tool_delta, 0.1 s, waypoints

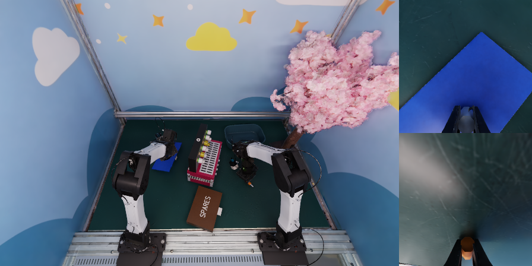R 270 889 415, 19 96 -22, 76 0 65, 13. L -179 862 576, -12 87 47, 86 -15 49, 16. Camera 903, 1 76 65, 100 -1 0

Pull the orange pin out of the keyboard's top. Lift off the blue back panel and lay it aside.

R494501507500497500487 L501498503503504502484
